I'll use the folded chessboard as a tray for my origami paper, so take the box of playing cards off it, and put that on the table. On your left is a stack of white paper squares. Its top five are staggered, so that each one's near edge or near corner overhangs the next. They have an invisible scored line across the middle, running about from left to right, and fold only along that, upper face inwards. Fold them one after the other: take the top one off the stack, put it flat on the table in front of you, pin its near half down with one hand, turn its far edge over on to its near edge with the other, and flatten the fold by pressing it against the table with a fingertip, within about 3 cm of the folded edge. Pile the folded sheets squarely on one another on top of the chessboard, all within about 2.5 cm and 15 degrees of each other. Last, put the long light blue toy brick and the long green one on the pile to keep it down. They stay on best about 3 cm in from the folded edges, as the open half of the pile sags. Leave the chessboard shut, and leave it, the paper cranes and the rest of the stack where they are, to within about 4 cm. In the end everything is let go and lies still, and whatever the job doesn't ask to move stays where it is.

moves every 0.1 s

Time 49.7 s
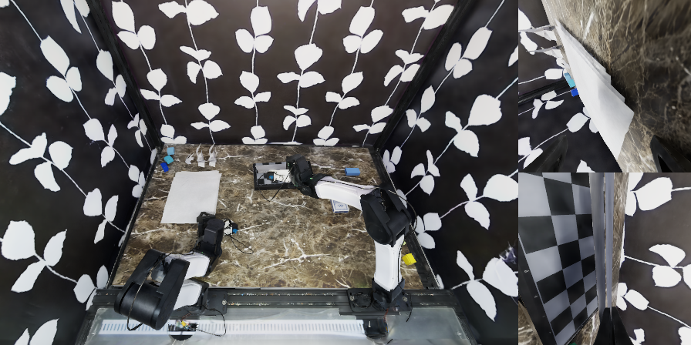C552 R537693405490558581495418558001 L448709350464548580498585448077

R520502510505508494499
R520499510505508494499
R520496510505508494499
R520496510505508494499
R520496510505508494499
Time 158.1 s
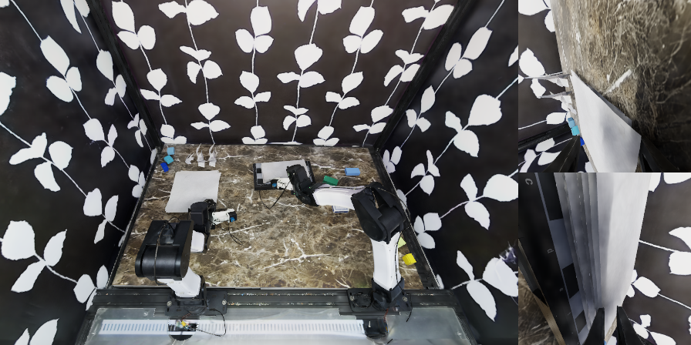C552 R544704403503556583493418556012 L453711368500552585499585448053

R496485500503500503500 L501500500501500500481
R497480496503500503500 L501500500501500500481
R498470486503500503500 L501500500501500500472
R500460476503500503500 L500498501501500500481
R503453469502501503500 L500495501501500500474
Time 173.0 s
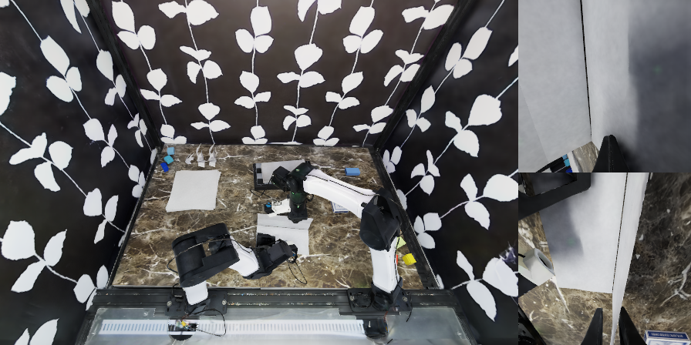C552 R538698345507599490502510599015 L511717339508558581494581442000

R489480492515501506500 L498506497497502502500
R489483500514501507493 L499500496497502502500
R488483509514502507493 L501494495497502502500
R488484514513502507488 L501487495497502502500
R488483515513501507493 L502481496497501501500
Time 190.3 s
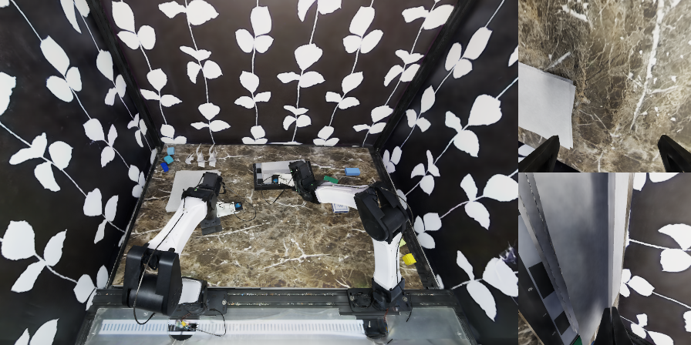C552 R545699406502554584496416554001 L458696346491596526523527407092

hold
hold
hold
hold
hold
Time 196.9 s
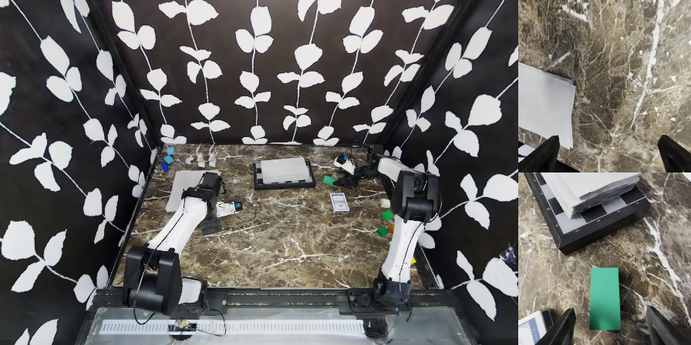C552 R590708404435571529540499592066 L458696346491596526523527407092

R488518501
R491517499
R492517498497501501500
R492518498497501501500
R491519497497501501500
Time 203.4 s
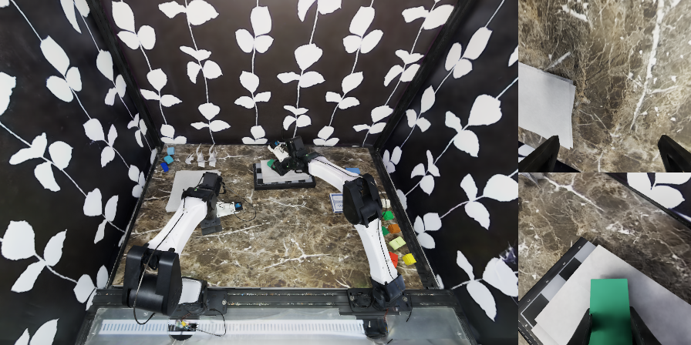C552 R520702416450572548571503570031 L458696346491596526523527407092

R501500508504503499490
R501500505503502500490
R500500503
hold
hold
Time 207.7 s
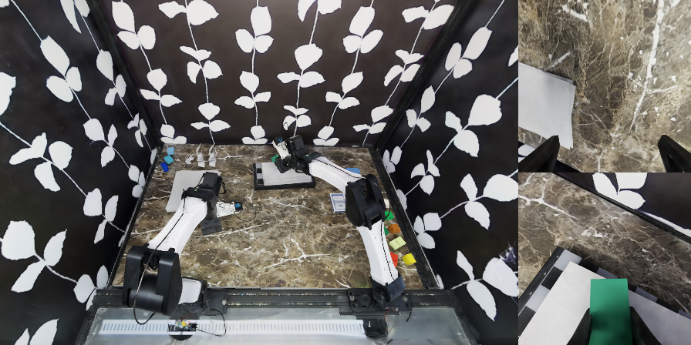C552 R525698420464570562585497553031 L458696346491596526523527407092

R512481564521528511490
R514480563521529511490
R513478559521527510490
R513477555520526510490
R511483543516521509490
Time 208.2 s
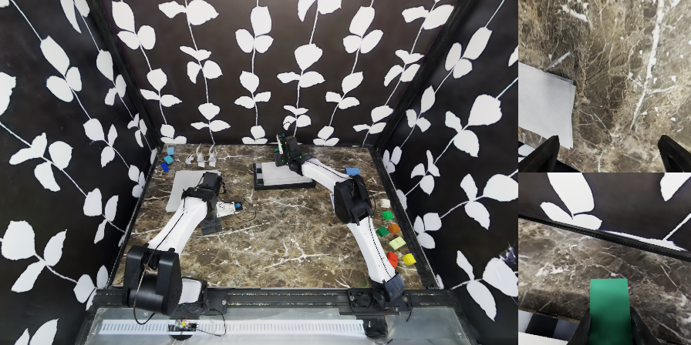C552 R528702435482560578596495526031 L458696346491596526523527407092

R508489532512516507490
R507490523510511506490
R505490519509508505490
R503489516508507505490
R502489515508506505490
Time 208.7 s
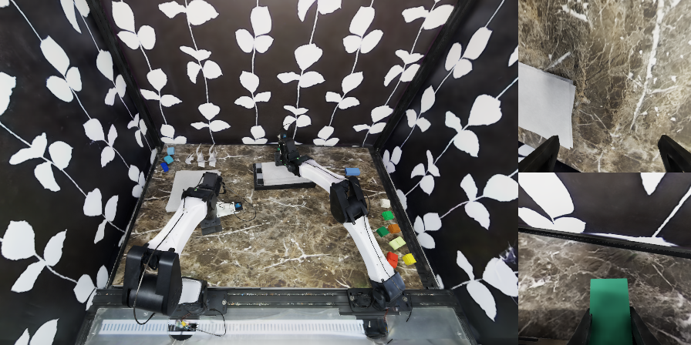C552 R530706438489559580599495517031 L458696346491596526523527407092

R501489515508505505490
R500488513508504505490
R499489510508503505490
R499489510508503505490
R499489508508503505490
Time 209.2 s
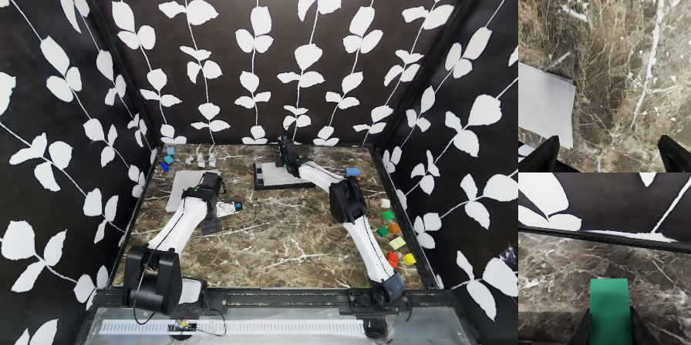C552 R531708438490559580599497514031 L458696346491596526523527407092

R499488506508502504490
R499488505507502504490
R499488504505501503490
R499489505504501502490
R499489505504501502490
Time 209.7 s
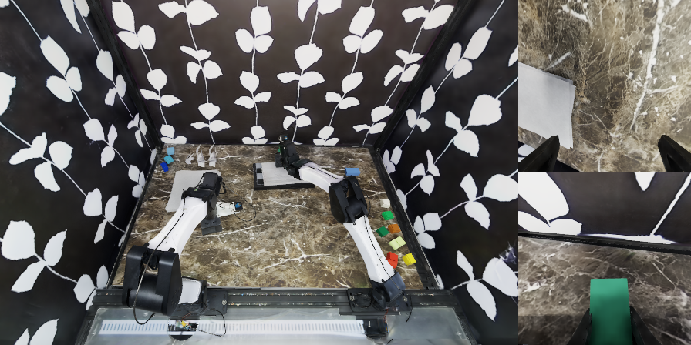C552 R531707438490556582599498514031 L458696346491596526523527407092

R499489505504501501490
R499489505504501501490
R499489505504501501490
R499489504504501502490
R499490504503501502490
R499490504503500502490
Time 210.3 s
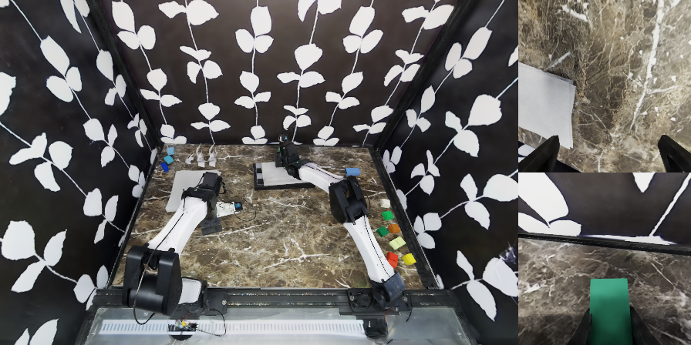C552 R531707438490556583599498513031 L458696346491596526523527407092

R499491504503500502490
R499491504503500502490
R499491503
R499493503
R500494502
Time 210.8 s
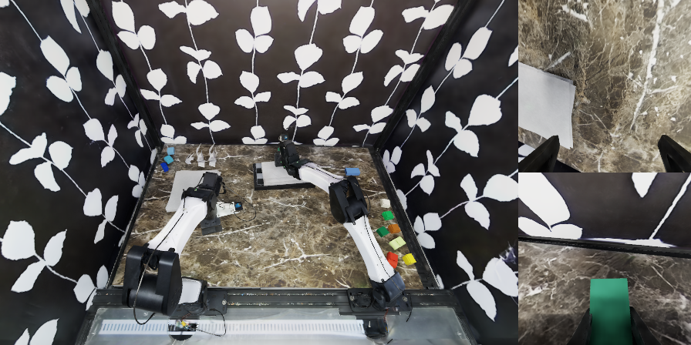C552 R531706439490554584599499513031 L458696346491596526523527407092

R500494502
R500495501
R500496501
R500496501
R500496501
R500496501
R500496501
R500497501
R500496501
R500497501
R500497500
R500496497
R500496493
R501499489
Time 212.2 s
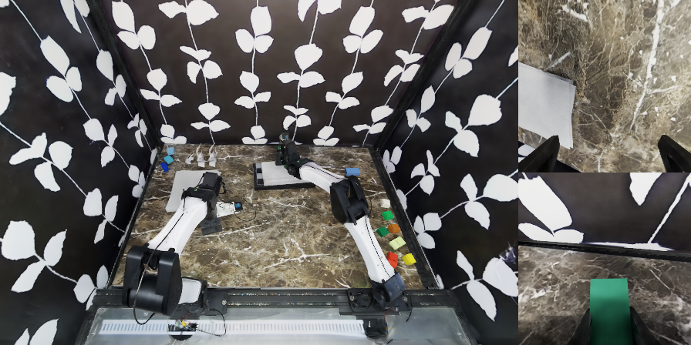C552 R531703439489553584599499513031 L458696346491596526523527407092

R501504487
R500508489
R499510489
R498510489
R498509489
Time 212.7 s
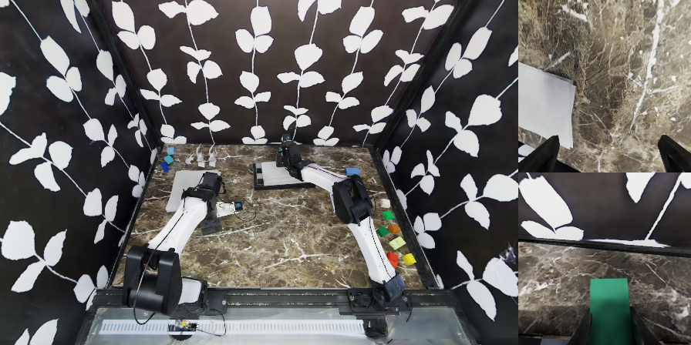C552 R531703436489553584599500513031 L458696346491596526523527407092

R498506489
R499506488
R500506489
R500507492
R500508494
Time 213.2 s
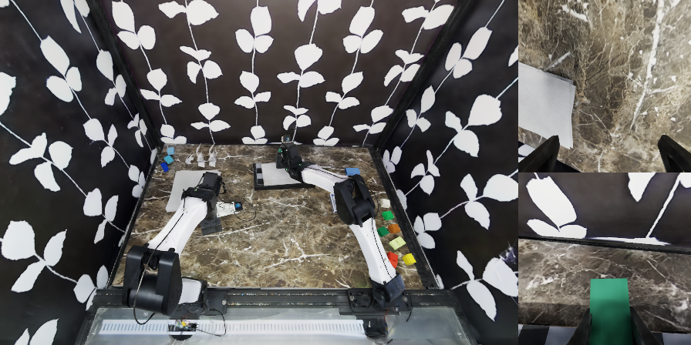C552 R531702433488552584599500514031 L458696346491596526523527407092

R501509495
R501510495
R501510495
R501509495
R501508496
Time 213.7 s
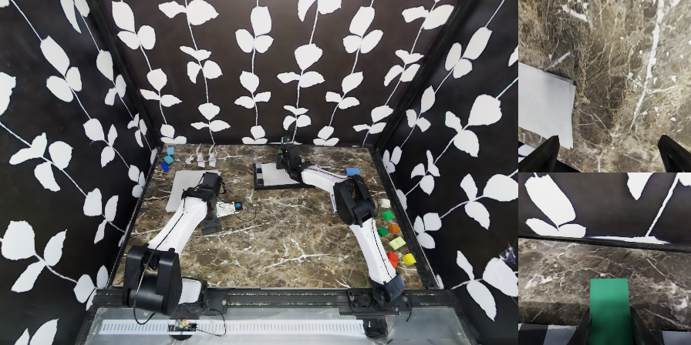C552 R531703433489552585599500513031 L458696346491596526523527407092

R500507497
R500507497
R501507498
R501507498
R501507498
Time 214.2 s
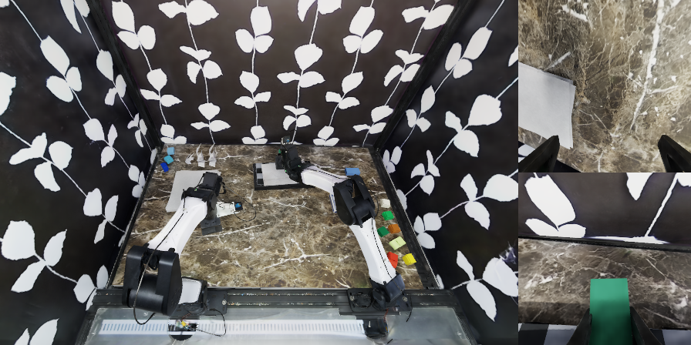C552 R531703433489552585599500513031 L458696346491596526523527407092

R501506498
R501506498
R501506498
R501506498
R500504499
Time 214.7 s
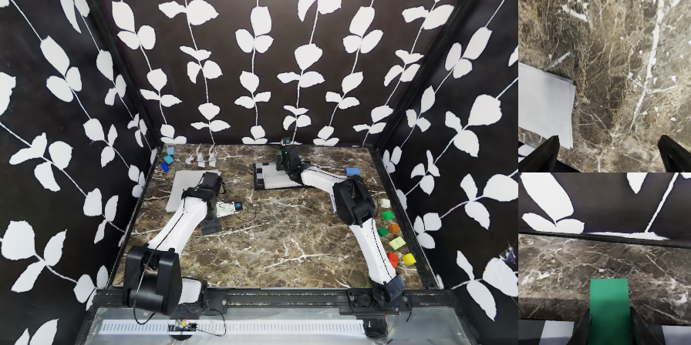C552 R532704432490553584599499513031 L458696346491596526523527407092

hold
R498498502
R498497502
R498497502
R498497502
R498498502
R498497502
R498497502
R498486503
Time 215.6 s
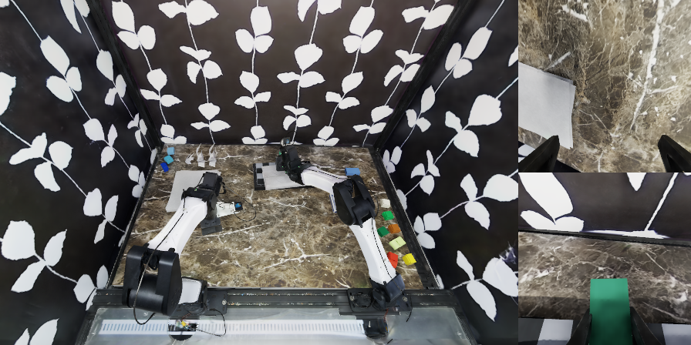C552 R532705432490554584599499513031 L458696346491596526523527407092

R498476503
R499467503
R500463501
R502464490498500499490
R504465479
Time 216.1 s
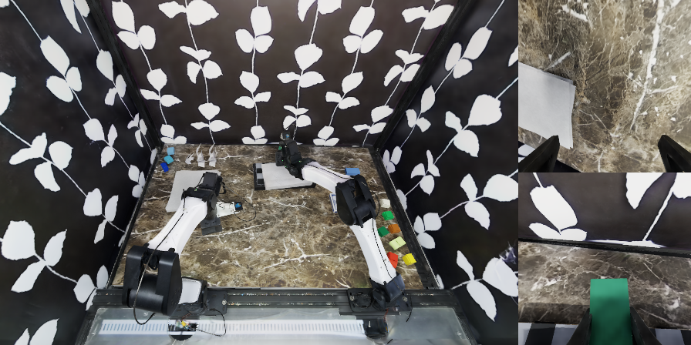C552 R531696432490554584599499513031 L458696346491596526523527407092

R505471466496500499490 L509498513501500495487
R506482457495500499490 L518497525501500489487
R508493456494501499490 L525496533501500484492
R510501456494502499490 L530495540502499481485
R512502457494502499490 L532494540502499479485
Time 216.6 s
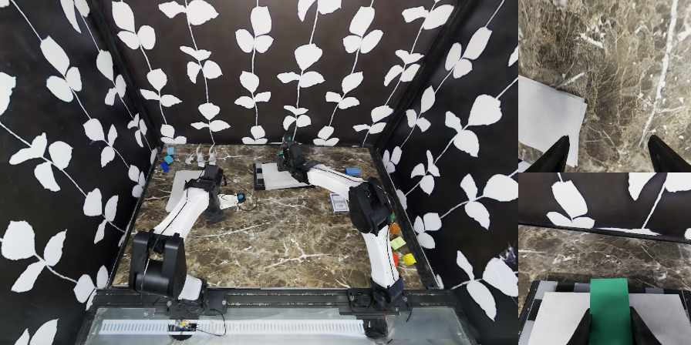C552 R531690418487558580599499516031 L463696353501597526525525406073

R512499459495503499490 L533494539502499479492
R511496459496503499490 L533494540502500478485
R511496459496503499490 L534494540502500478485
R511499460496503499490 L533494540502500478492
R512503460495503498490 L534493540503500478486
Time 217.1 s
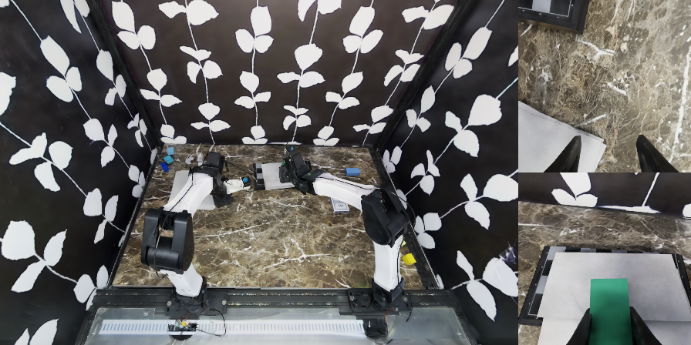C552 R532691401487564576599500517031 L475694369524593527531519407049

R512506460495503498490 L535492541502500477486
R513508462496503498490 L534492540502500478492
R513509461496503498490 L534492541502500477485
R513508462496504498490 L534492540502499477485
R512507464497504498490 L533492539502500478492
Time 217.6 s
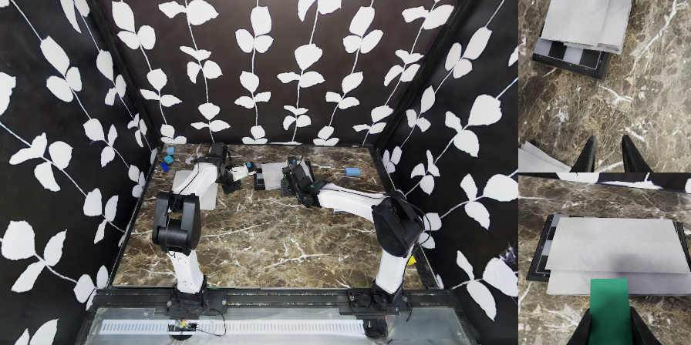C552 R533694386487568572598500517031 L485693383545584529536513408024

R512508468497504498490 L533492541502500477486
R513512472498504498490 L535491541502500477486
R513513477498504498490 L534492539502500478492
R512517484499504498490 L537493537502501478490
R510517492500503499490 L540494535502501479490
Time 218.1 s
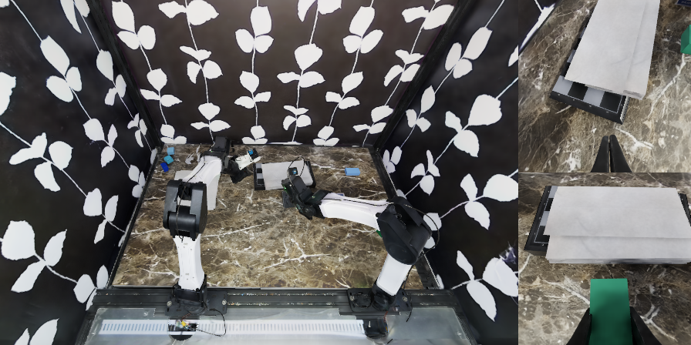C552 R535699376488571569599500517031 L495692397562572532540506409001

R509513497501503500490 L535495528502501482500
R508517499502503499490 L540498522502502485500
R507522500501503499490 L544501519502502487500
R507520500501503499490 L536500516502502490500
R507518500500503498490 L535502514502501491500
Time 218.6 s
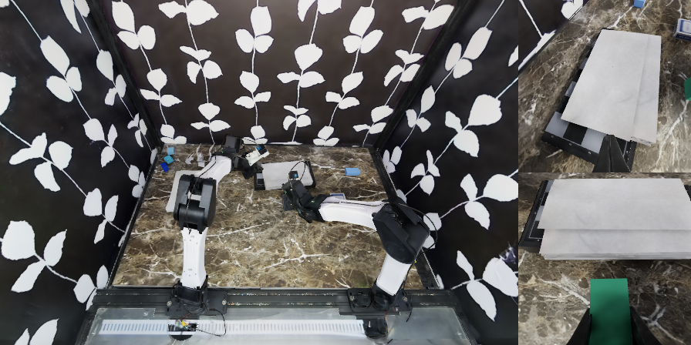C552 R535702376487570570599501517031 L508693404571563532540501408000

R508513499500503498490 L531502512502501492500
R508511499500503497490 L532502513502501492500
R508512498499502497490 L523502512502501494500
R509512498499502496490 L523502510502501494500
R508511498499502497490 L520502509502501495500
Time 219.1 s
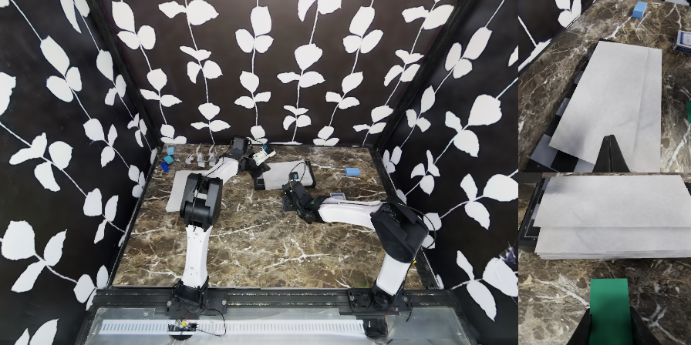C552 R535704376488570571599501516031 L515695406573560532540500408000

R506508499499502498490 L520502510502501495500
R504503500 L519502509502501495500
L517503508502501496500
L516503507502501496500
L516503508502501496500
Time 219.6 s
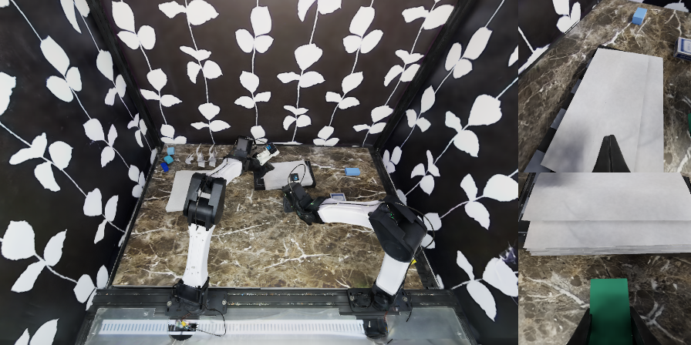C552 R537705375490571570599499514031 L520695407575557533541499409000

L516503508502501496500
L513503507502501497500
L510502506502501497500
L508501506502501498500
L507501506
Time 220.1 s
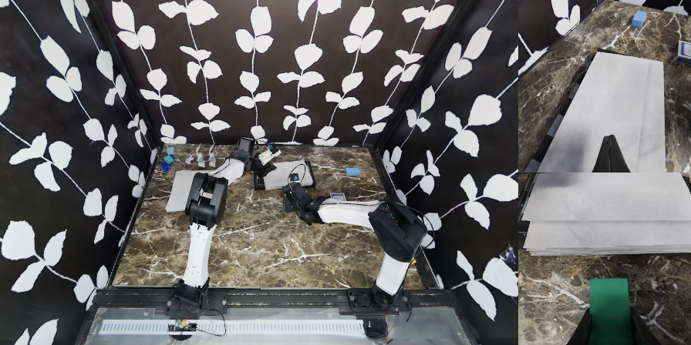C552 R537705375490571570599499514031 L522696408576556533541499409000

L507502505
L507503505
L506503503
L504501502
L502498501
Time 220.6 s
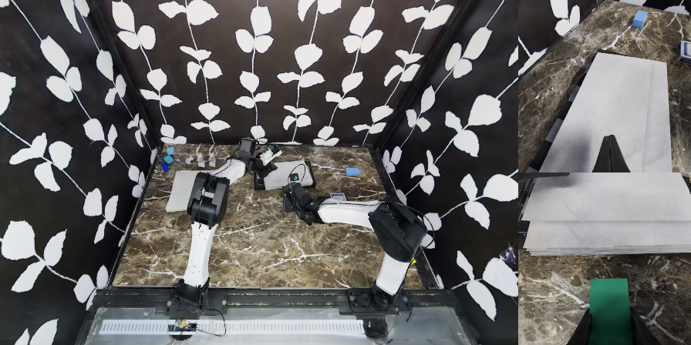C552 R537705375490571570599499514031 L523697409576556533540499408000

L501496501
L501498500
hold
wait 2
R500503504500501500490
R501506508500502500490
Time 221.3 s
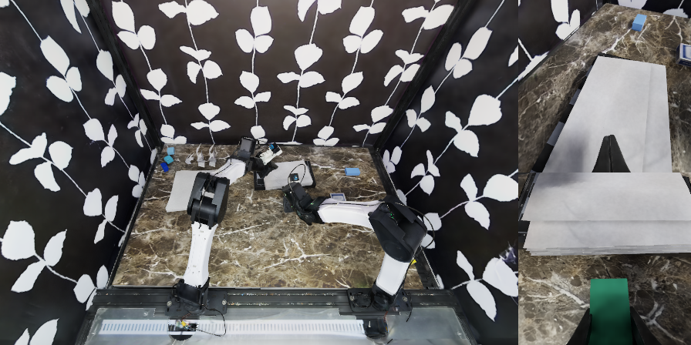C552 R537706375490571570599499514031 L524696409577554533540500408000

R501508512500503500490
R501510516500504500490
R499504520501504501490 L504502501
R497498521502503502490 L509504502
R496495521503502502490 L514505504
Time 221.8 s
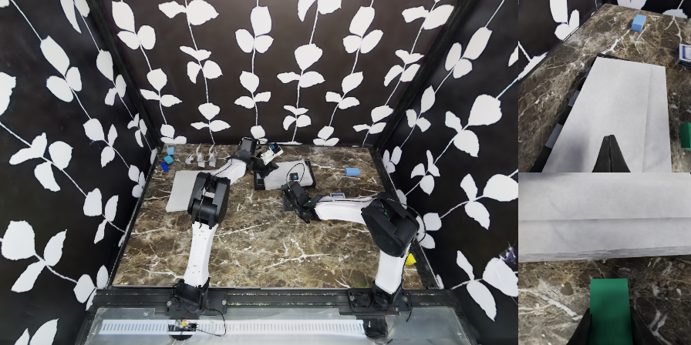C552 R538709379493572569599498511031 L525696409577554533539499408000

R496496519 L516506505
R496498519 L515506507
R496498519 L513506508
R496498519 L509507508
R495498519 L507509508
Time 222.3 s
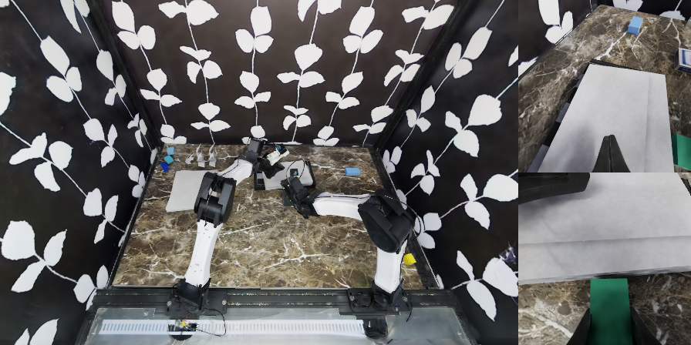C552 R538709384495571570600499509031 L531698410578554531538498407000

R495498514 L503511506
R495499510 L501512506
R496500506 L499512505
R496500506 L498513504
R496500506 L498515503
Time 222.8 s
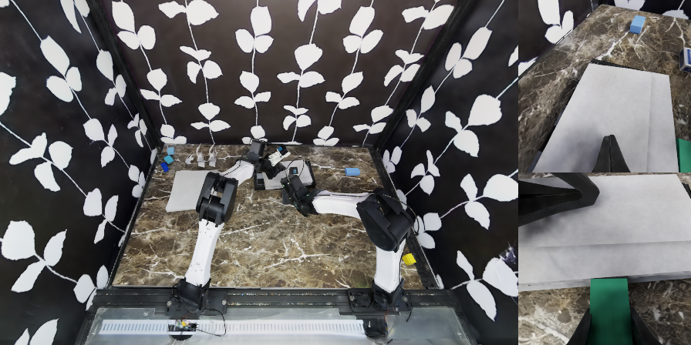C552 R537708386495571571600499509031 L533700411578553532538499408000

R496500506 L497517501
R496500505 L497520500499498502500
R497500503 L497521499498498502500
R498499501 L497518499498498502500
L497516498498498502500
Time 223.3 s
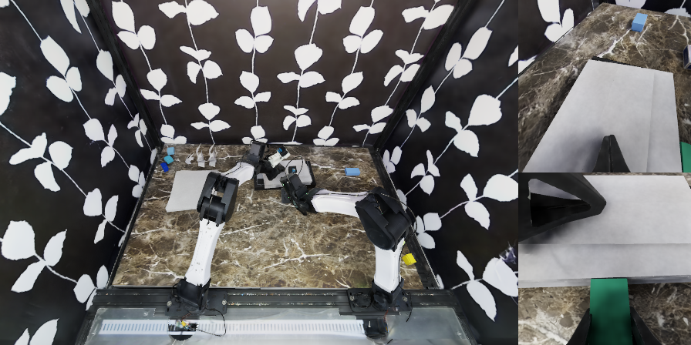C552 R536709387493571570599499510031 L533703412579553532538499408000

L496513498499498502500
L496512498499498502500
L497511498499498503500
L497509499499498502500
L497509499498498502500
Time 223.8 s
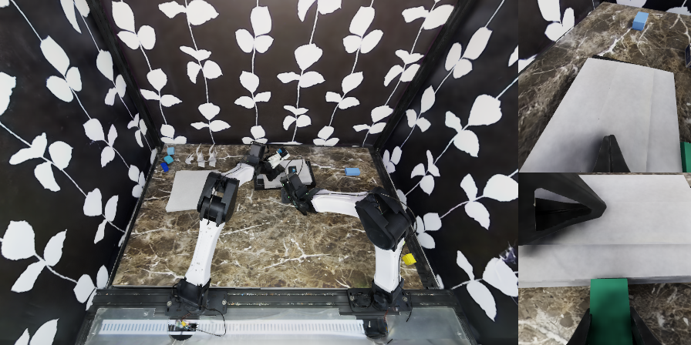C552 R536709387493571570599499510031 L533704412579552533539500408000

L497509498498499502500
L496508498497499502500
L497508498497499502500
L497508497497499502500
L497508497497499502500
L497508497497500502500
L497507497497500502500
L498507497498500502500
L498506498
L498506498
L498506498
L498505498
L500503495
L500502492
L501503489
L502503487
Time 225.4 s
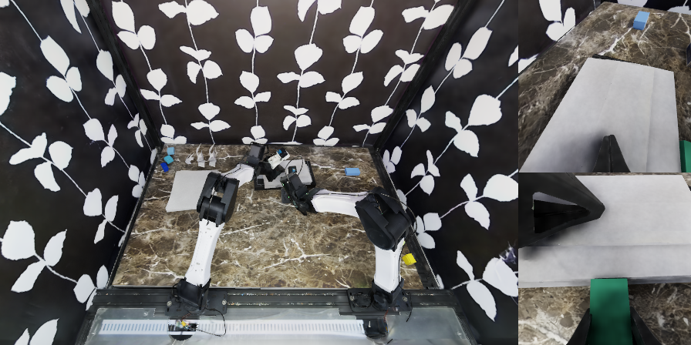C552 R536709387493571570599499510031 L533704411578552534540501408000

L504502486
L505503486
L506503485
L507502484497501500500
L506502487497501500500
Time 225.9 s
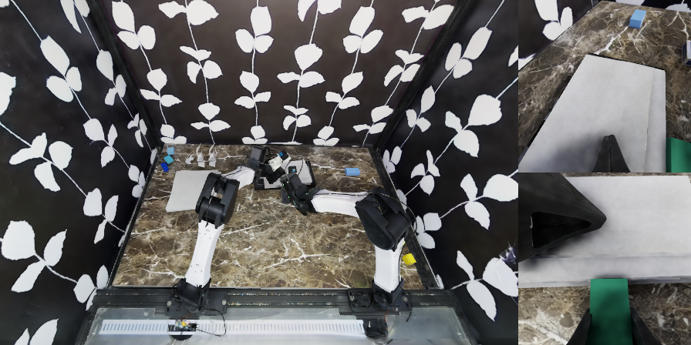C552 R536709387493571570599499510031 L533704409577553535540502408000

L506502487497500500500
L505502487
L504502489
L504502491
L503501493
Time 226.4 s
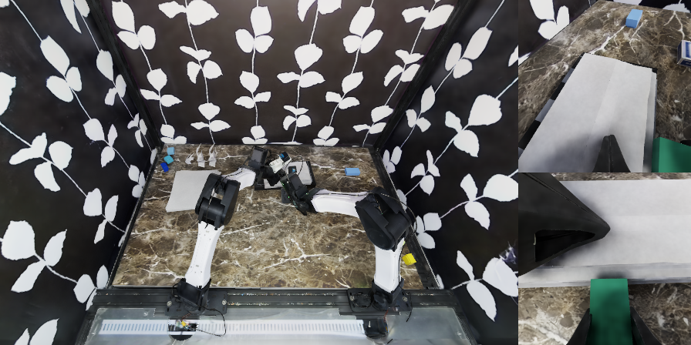C552 R536709387493571570599499510031 L534704406577553534540502408000

L503501494
L503501494
L503501494
L503501494
L503501494
L503500491
L503500489
L503500486
L503499486
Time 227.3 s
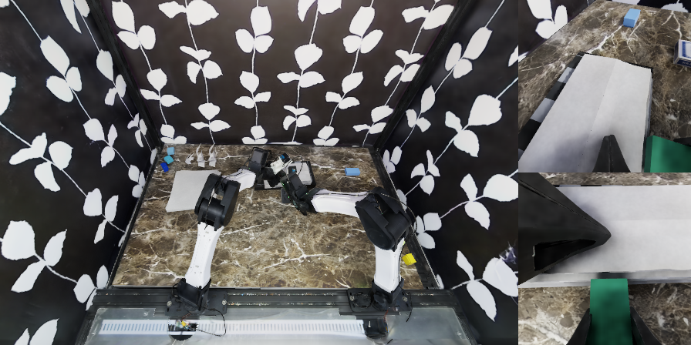C552 R536709387493571570599499510031 L535704404577553534539501408000

L503499490
L502498494
L501497497
L501497497
L501497497
L501497497
L501497497
L501497498
R501498493 L501497498
R501497486 L501497498
